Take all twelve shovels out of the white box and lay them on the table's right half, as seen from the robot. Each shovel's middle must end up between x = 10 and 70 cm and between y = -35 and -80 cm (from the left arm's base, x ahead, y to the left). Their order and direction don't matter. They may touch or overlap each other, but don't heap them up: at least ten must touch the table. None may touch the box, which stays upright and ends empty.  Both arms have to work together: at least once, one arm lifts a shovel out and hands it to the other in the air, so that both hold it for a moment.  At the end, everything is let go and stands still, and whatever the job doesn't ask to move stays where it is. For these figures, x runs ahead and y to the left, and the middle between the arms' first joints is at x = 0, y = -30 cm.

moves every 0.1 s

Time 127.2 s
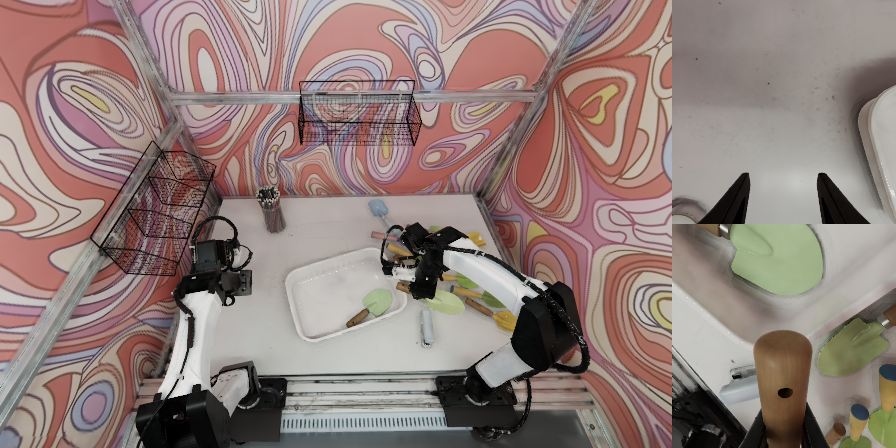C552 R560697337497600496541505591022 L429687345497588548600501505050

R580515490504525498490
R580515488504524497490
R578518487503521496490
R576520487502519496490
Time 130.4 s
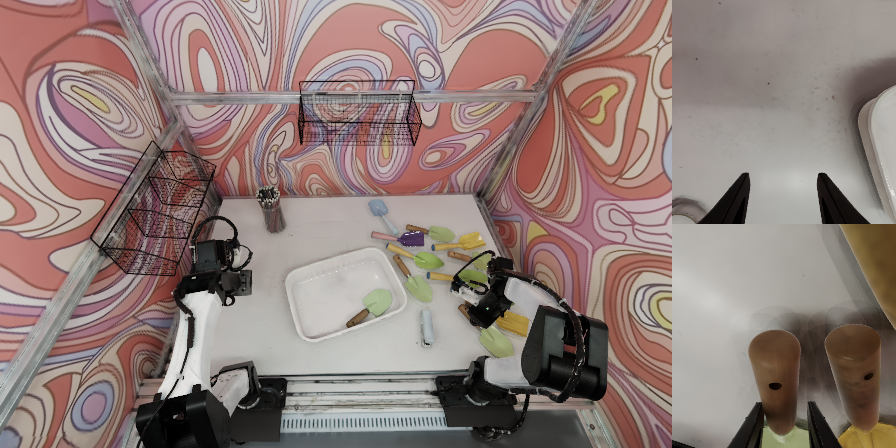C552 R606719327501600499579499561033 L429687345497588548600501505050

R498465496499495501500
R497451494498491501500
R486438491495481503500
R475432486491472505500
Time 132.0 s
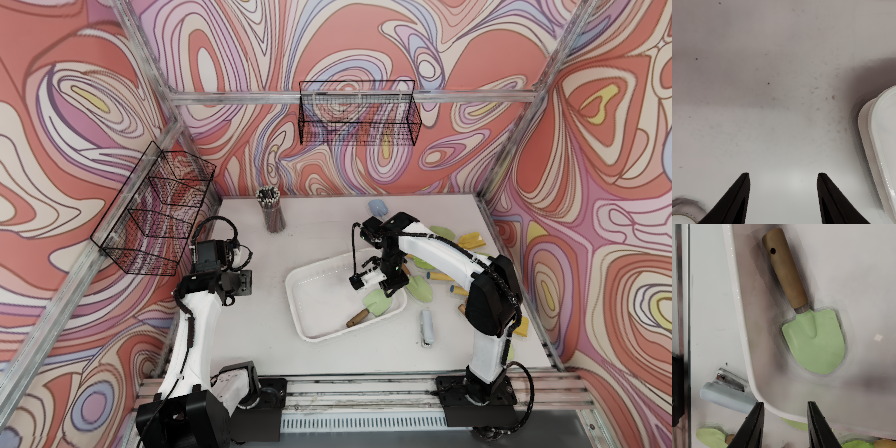C552 R531695340499598480465518592033 L429687345497588548600501505050

R455520492489475503500
R465521491490479502500
R479519489491485501500
R487516489492489501500
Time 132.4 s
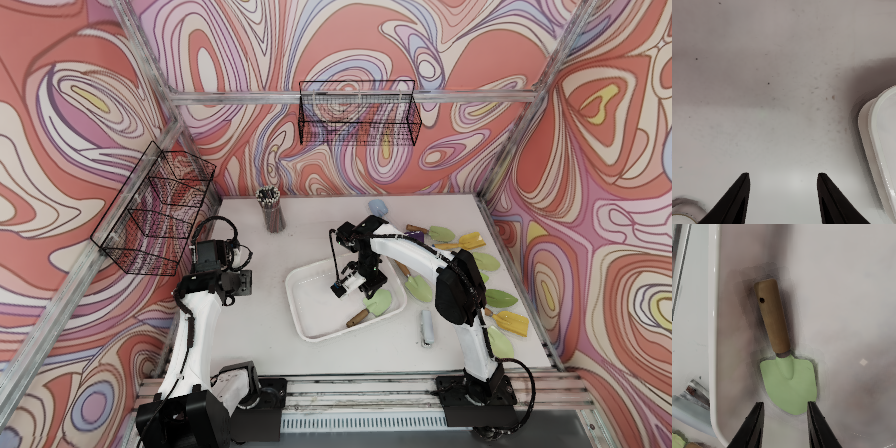C552 R520702340501597476447522582033 L429687345497588548600501505050

R494510489493493500500
R496505490494496500500
R498503490495497500500
R499503489495498500500
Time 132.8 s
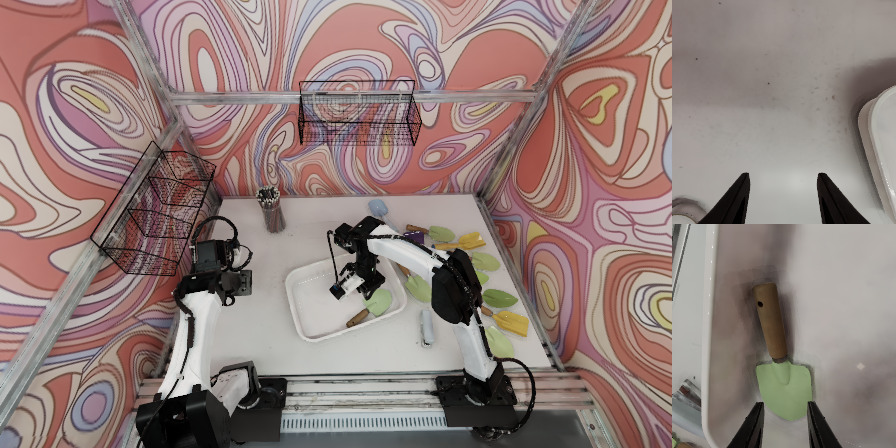C552 R519703341502597475444522580033 L429687345497588548600501505050

R499503489495499500500
R499503489495499500500
R500503490495499499500
R502503492496499499500
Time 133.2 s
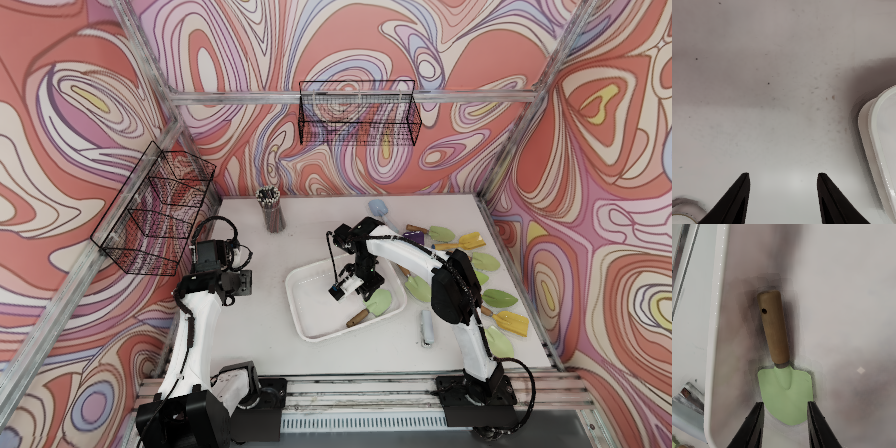C552 R518703339501596473443523579033 L429687345497588548600501505050

R503504494496500498500
R503503496
R503503498
R502502499
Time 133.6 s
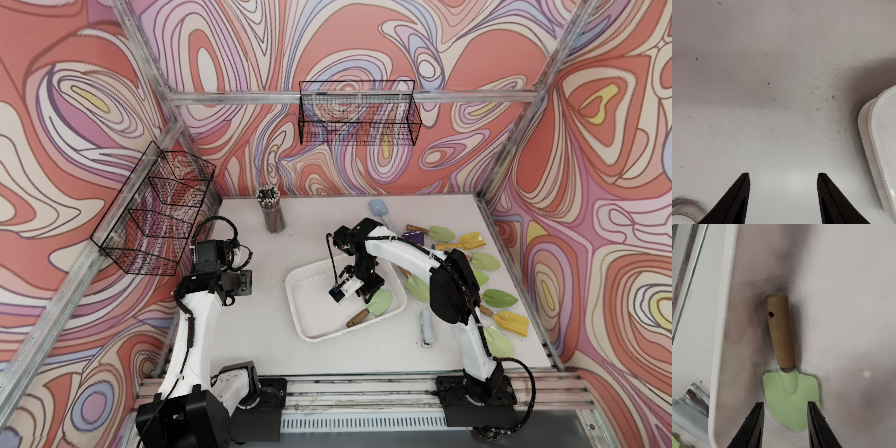C552 R518703338502595470443526578033 L429687345497588548600501505050

hold
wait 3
R499508497500498501500
R498517493499495502500
R497525491499492504500
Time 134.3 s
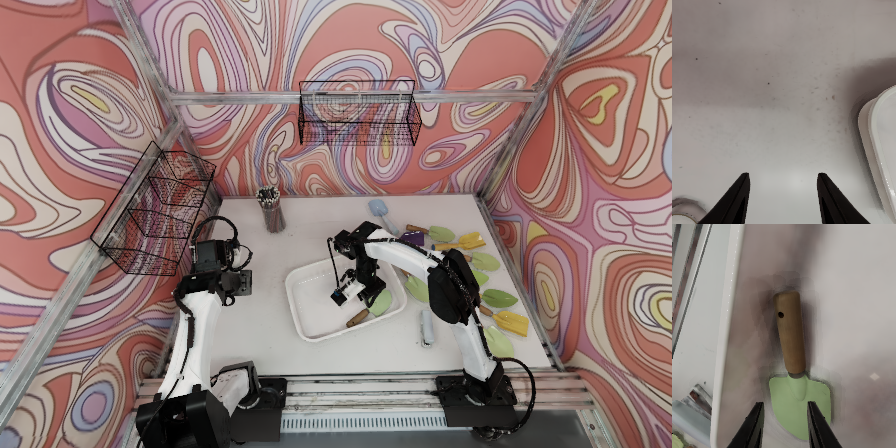C552 R520707335505594467443530576033 L429687345497588548600501505050

R491527493500491507500
R489525495502493508500
R488523498503495508500
R488520500504497507500
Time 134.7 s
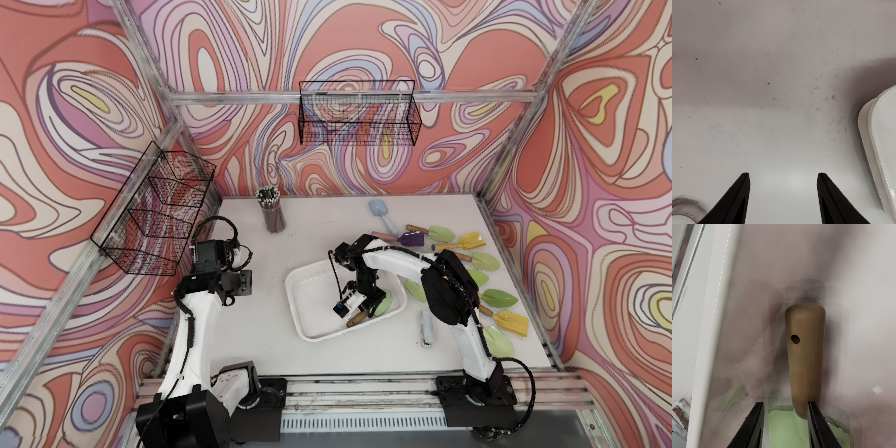C552 R520716331505593464438531572033 L429687345497588548600501505050

R488516502505498506500
R491514501504498505500
R493511499503499503500
R492505503503499504500
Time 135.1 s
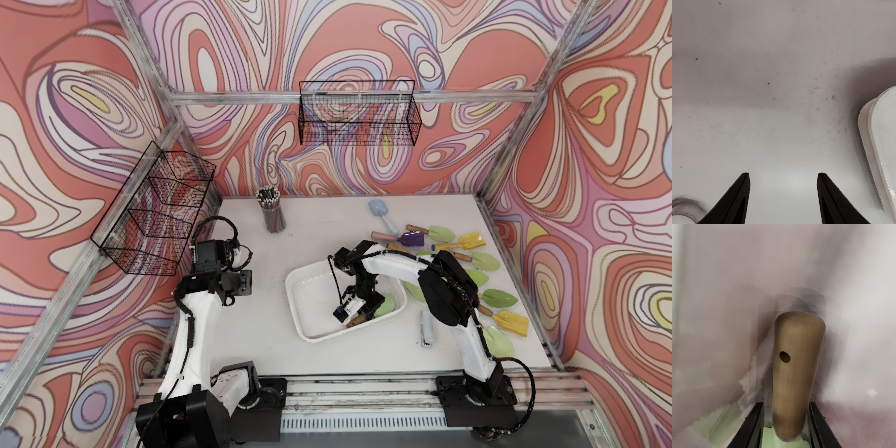C552 R520720330504594465436529571033 L429687345497588548600501505050

R492502504503500503500
R492500504503500503500
R493500504503500503500
R493499504502500503500
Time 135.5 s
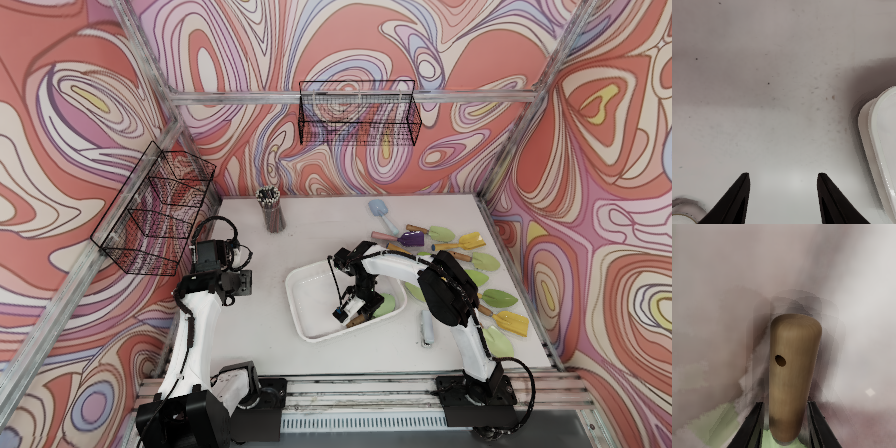C552 R519720330503594466436528571033 L429687345497588548600501505050

R494499504502500503500
R495499503
R496499502
R497498502
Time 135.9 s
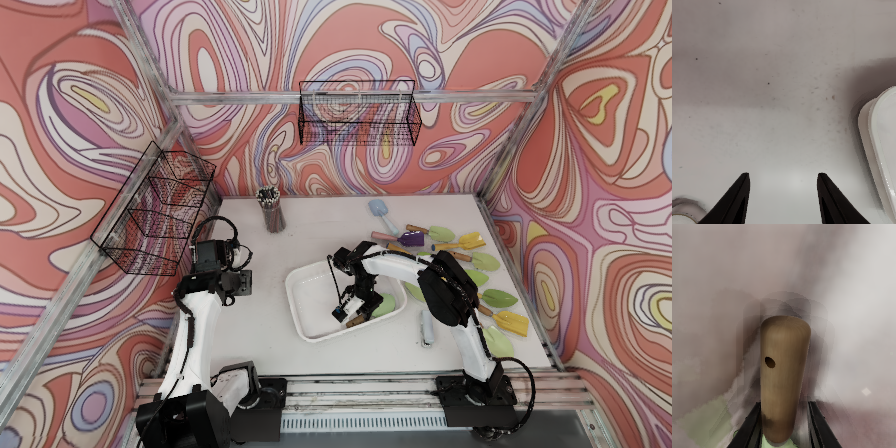C552 R518721331502594467435526572033 L429687345497588548600501505050

R498498501
R499498500
R499498500
R499498501
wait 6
R500498501501500500468
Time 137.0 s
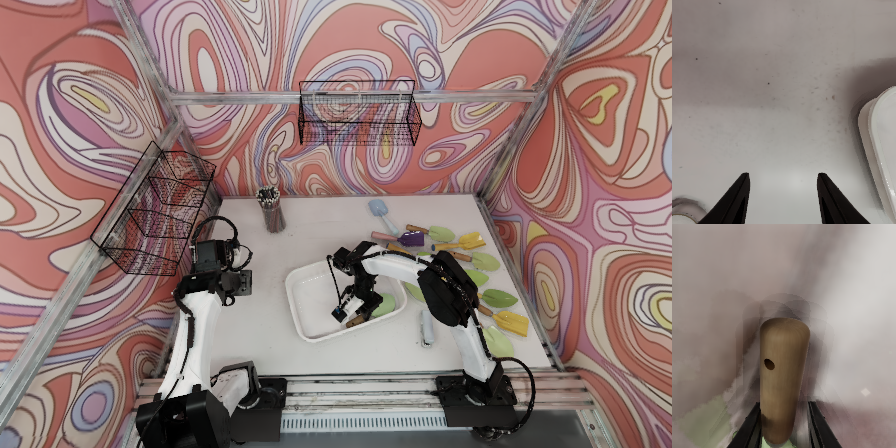C552 R518721331501594467435526572027 L429687345497588548600501505050

R500498501501500500468
R500499500501500500479
R501498500500500499479
R501498500500500499479
R500490501
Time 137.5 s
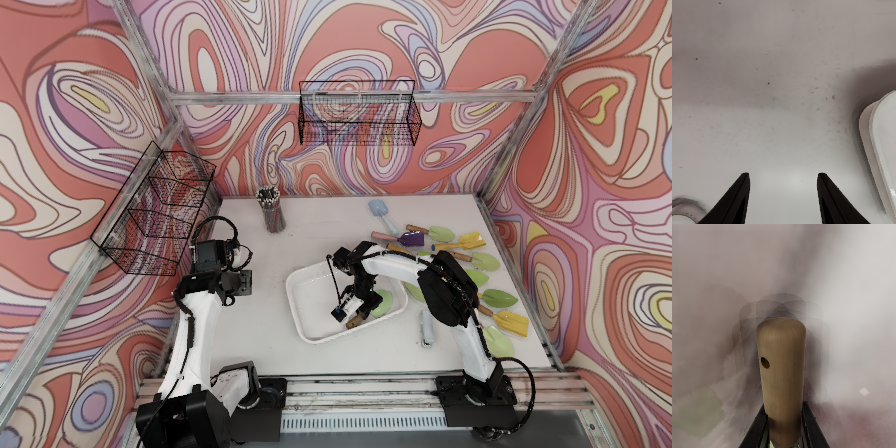C552 R517720331501595468435525572022 L429687345497588548600501505050

R499482502
R498468504
R499457504500502499490
R506446504499513497490
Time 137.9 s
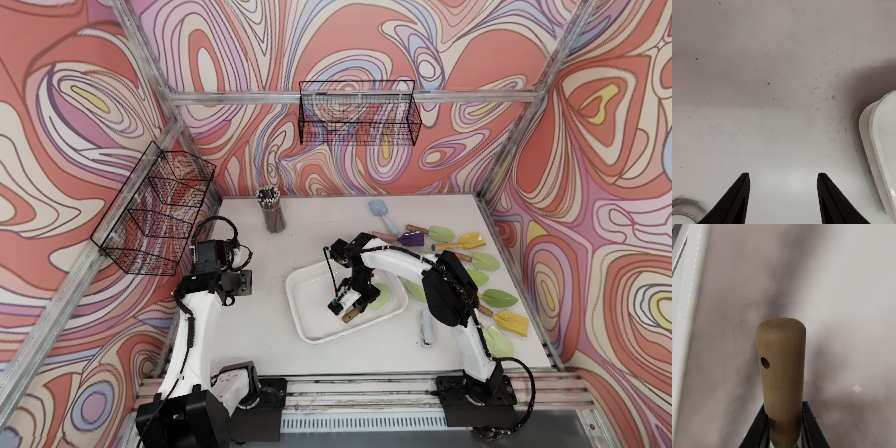C552 R514712334499595470435522573022 L429687345497588548600501505050

R514440503497524496490
R533445503496535495490
R547452505495543495490
R560471505495547495490
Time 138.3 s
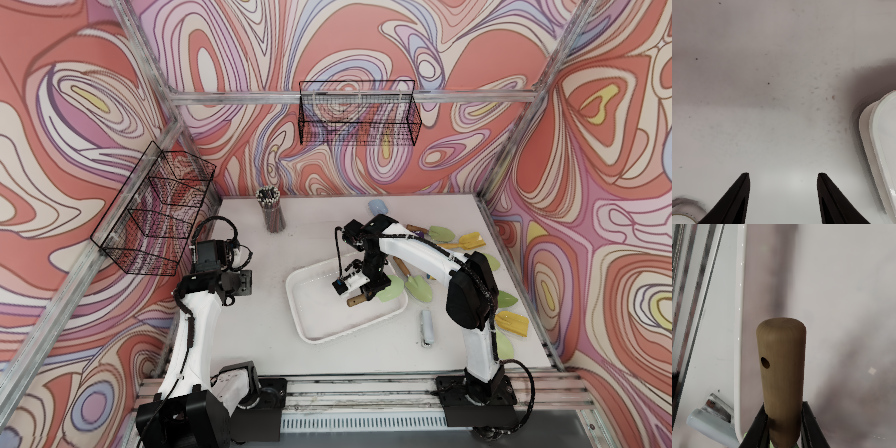C552 R522695337490595472461522589022 L429687345497588548600501505050

R564488503494548494490
R562503502494548495490
R557509506497548497490
R555511509499548498490
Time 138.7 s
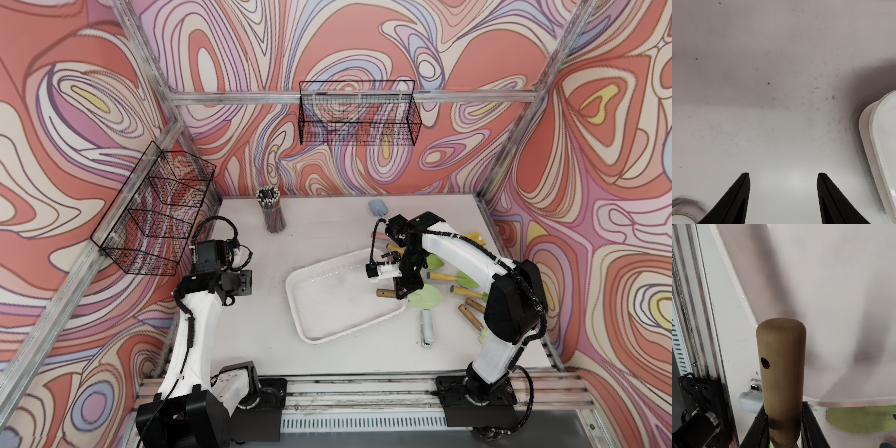C552 R545693336483595473508529595022 L429687345497588548600501505050

R554510512501547499490
R553509513501547499490
R554510513501546499490
R554514512500546498490
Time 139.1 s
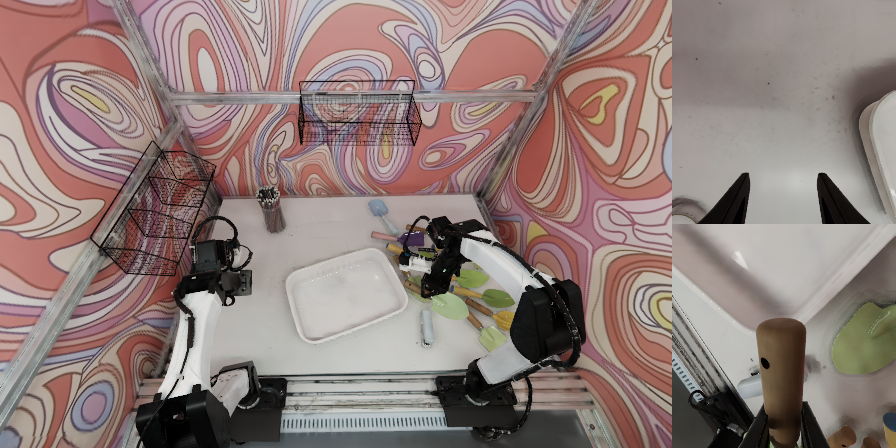C552 R565695338475596484553527580022 L429687345497588548600501505050

R554518512500546498490
R548527511500544498490
R544535511501543498490
R533540511502538497490
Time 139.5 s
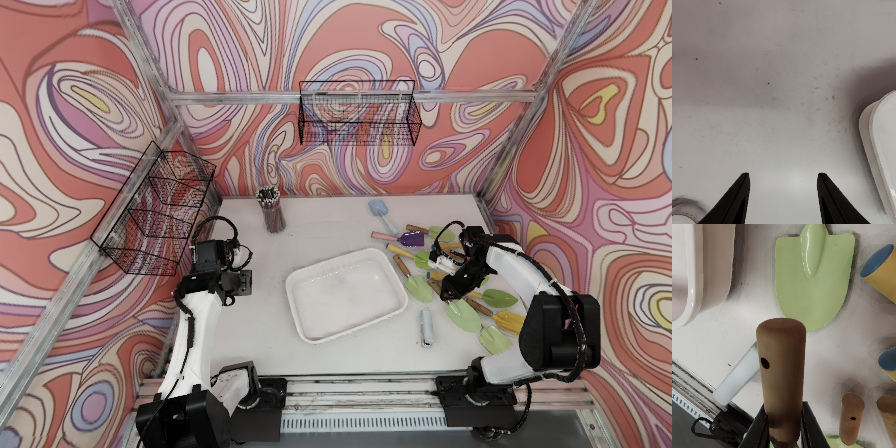C552 R580703338472596493583528548022 L429687345497588548600501505050

R526542512503535497490
R517541514504527497490
R514540515505522497490
R511532515505515497490
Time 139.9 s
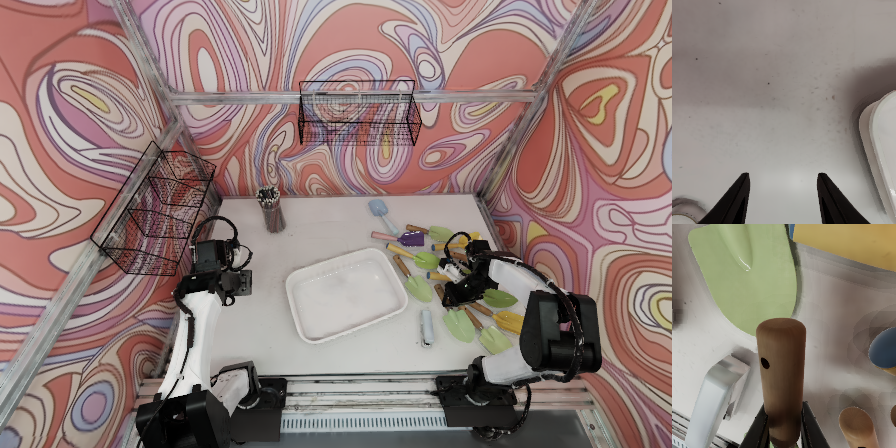C552 R584714338472596499593527526022 L429687345497588548600501505050

R509528513504510497490
R508520511503506497490
R508514508502504498490
R507510505501503498490
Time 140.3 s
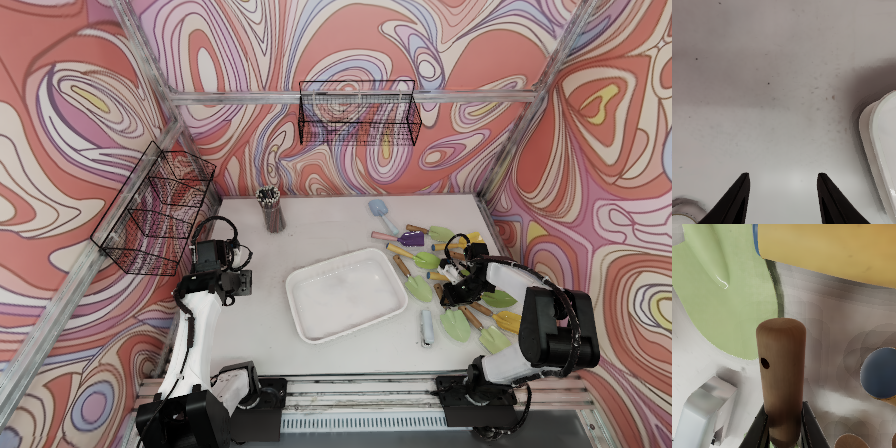C552 R585718341473596504594526523022 L429687345497588548600501505050

R507509503500503498490
R506509501499503498490
R506509501499503498490
R506508500499502498490
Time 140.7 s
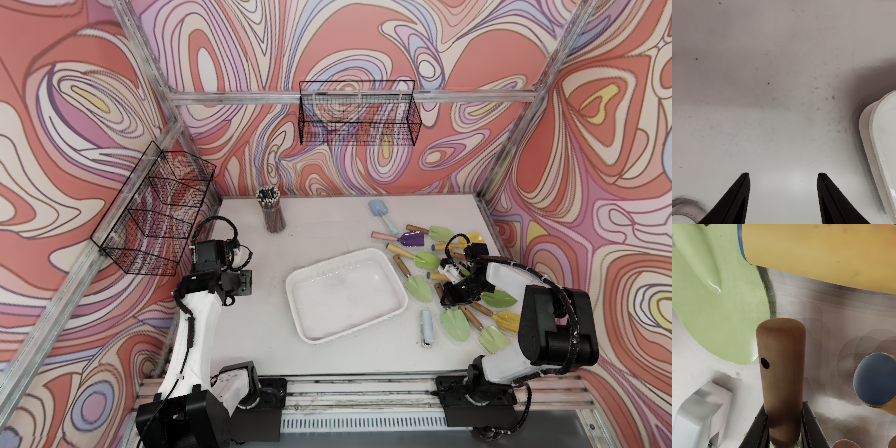C552 R586719341474596504595525521022 L429687345497588548600501505050

R504505500
R502502500
hold
hold
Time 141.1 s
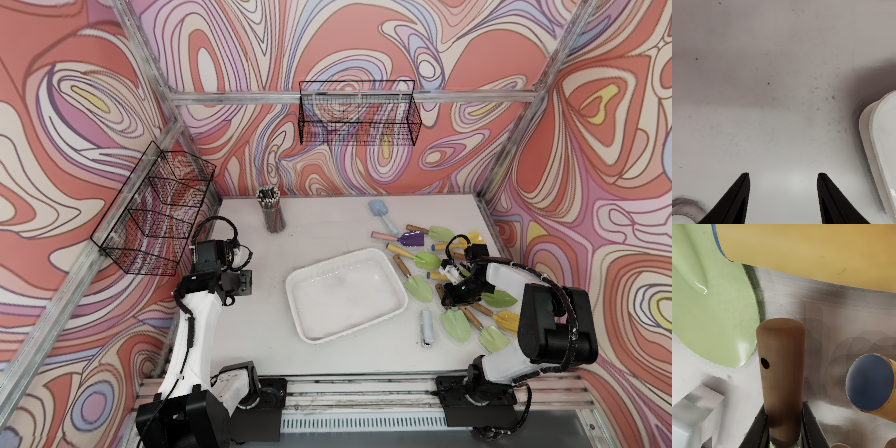C552 R587720341475597504595524520022 L429687345497588548600501505050

R500500499500500500519
R500499499500500500519
R502492499500500500517
R504485499
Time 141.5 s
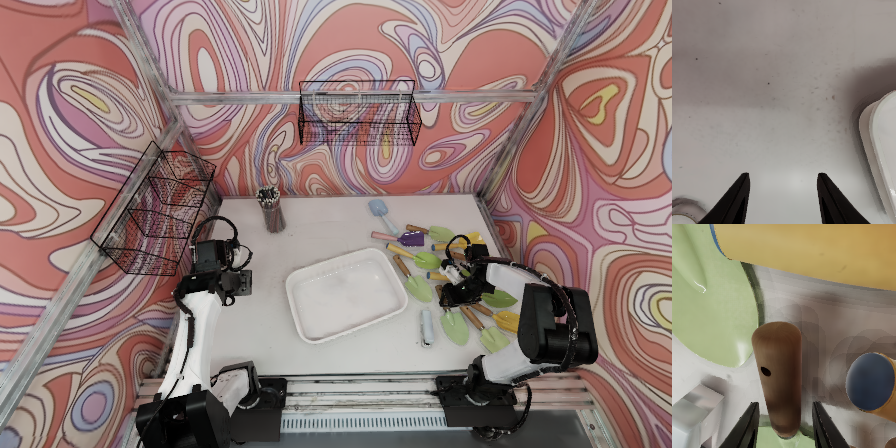C552 R587720341475597504595524520040 L429687345497588548600501505050

R506469502
R507453507
R505443515
R502442516
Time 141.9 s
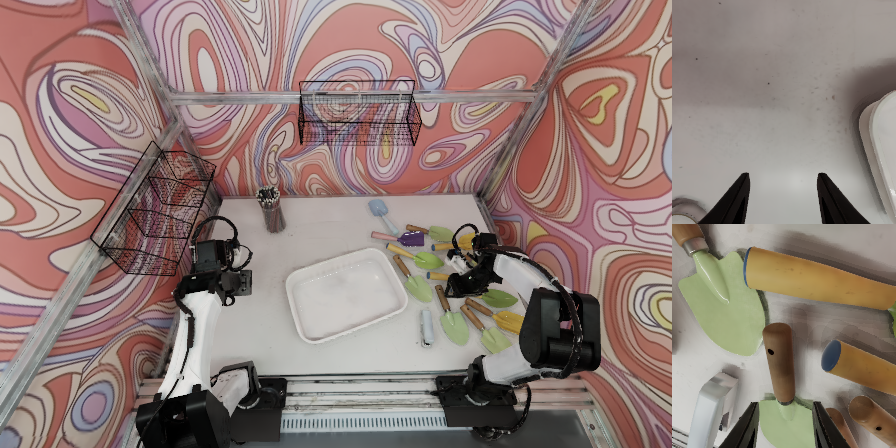C552 R589708345475597506596523518040 L429687345497588548600501505050

R499451512
R497460509497498501500
R496474503495498501500
R496483500495498501500
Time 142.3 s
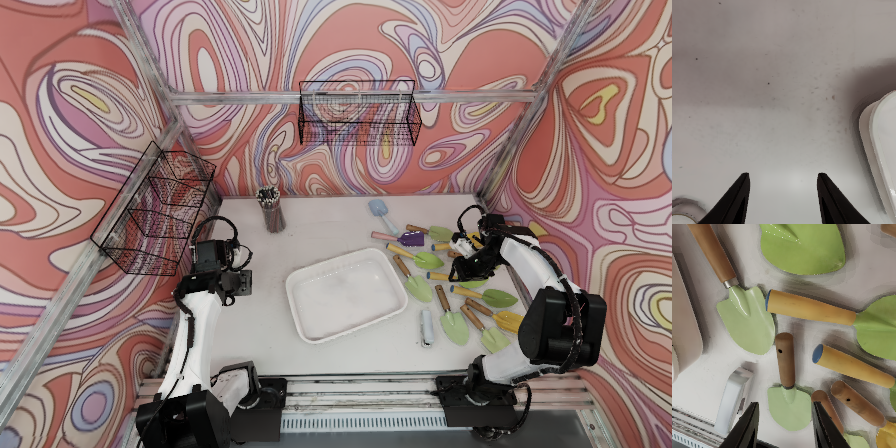C552 R590697351476597507596523519040 L429687345497588548600501505050

R496489497496498501500
R496492498
R496494499
R496494500
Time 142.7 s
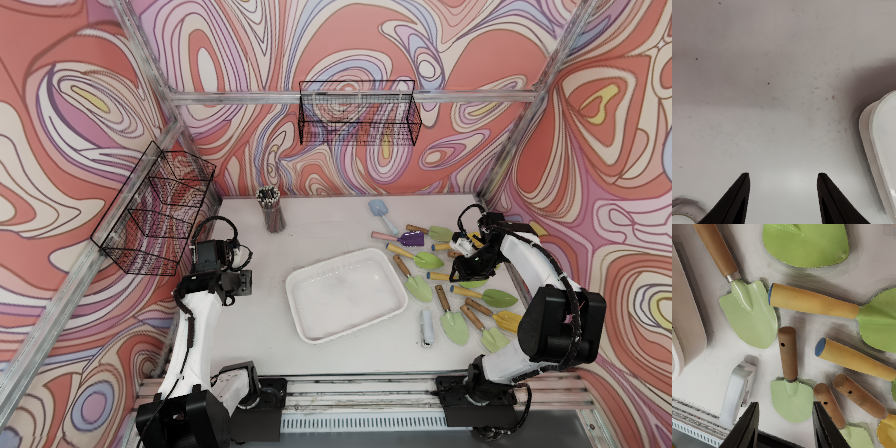C552 R590696350475597504595524518040 L429687345497588548600501505050

R496494501
R497494502
R497495502
R498497501
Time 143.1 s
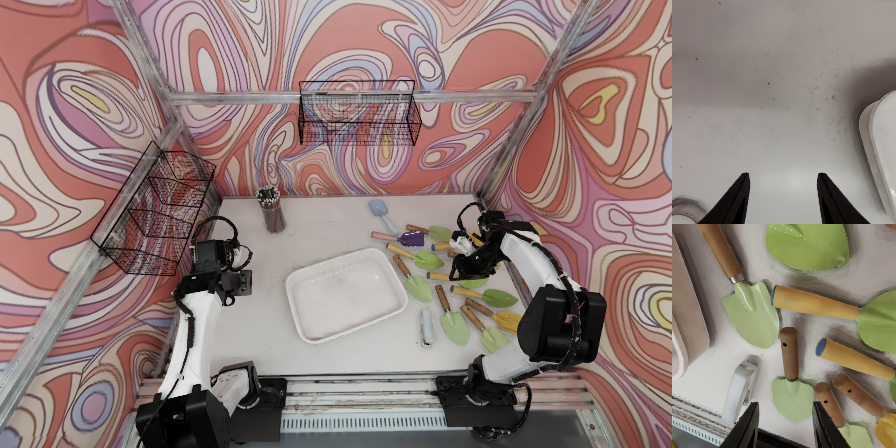C552 R589694350475597504595524519040 L429687345497588548600501505050

R498499500
hold
hold
hold
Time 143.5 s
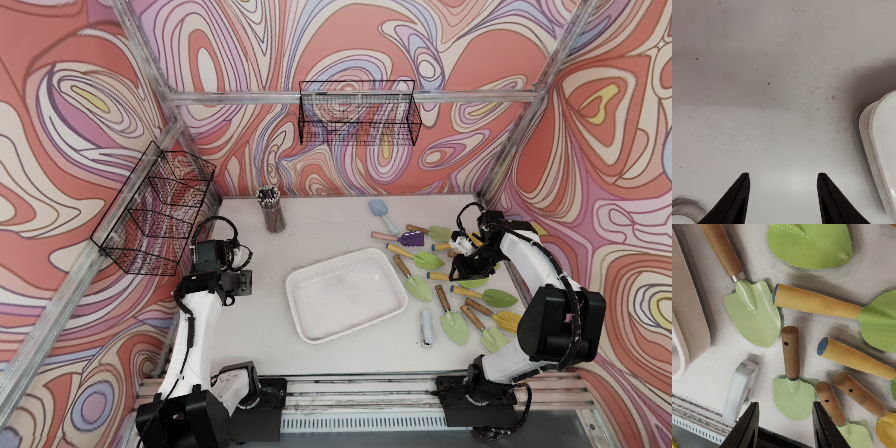C552 R589694350475597504595524519040 L429687345497588548600501505050

hold
hold
hold
hold
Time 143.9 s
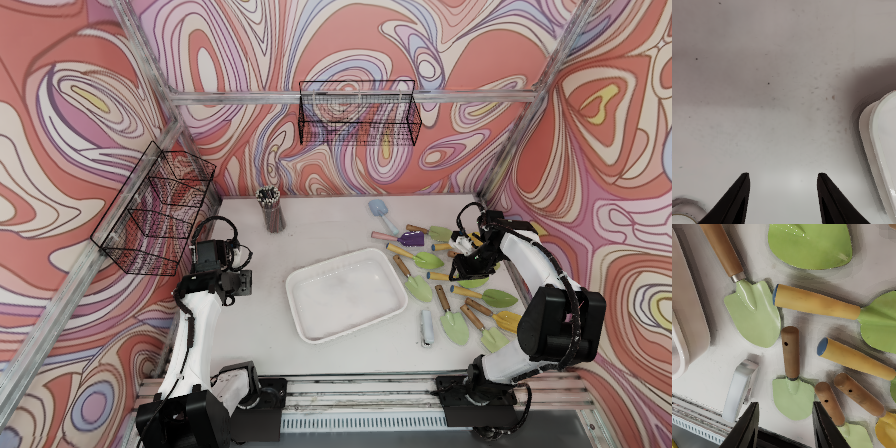C552 R589694350475597504595524519040 L429687345497588548600501505050

hold
hold
hold
hold
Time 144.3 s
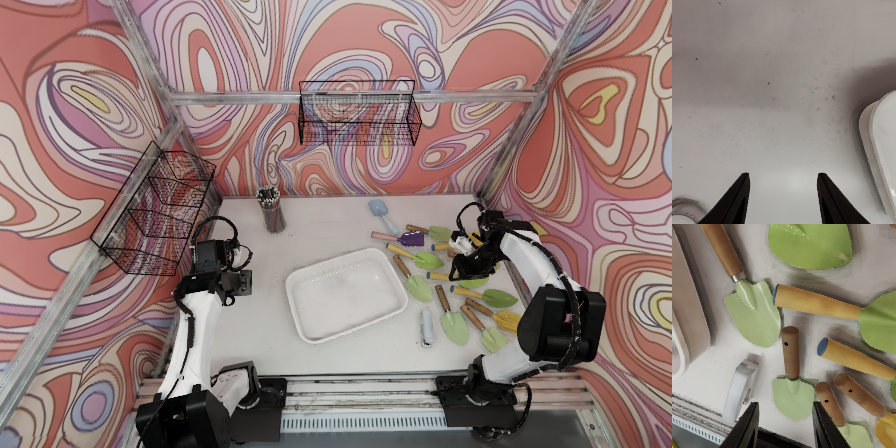C552 R589694350475597504595524519040 L429687345497588548600501505050

hold
hold
hold
hold
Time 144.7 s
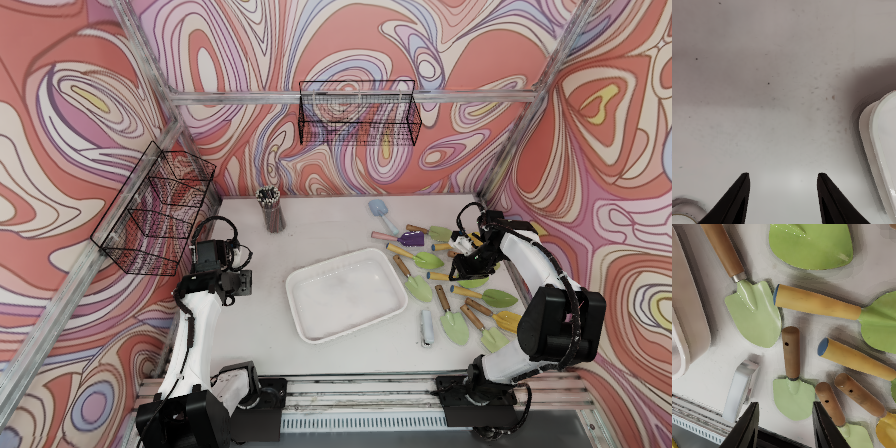C552 R589694350475597504595524519040 L429687345497588548600501505050

done
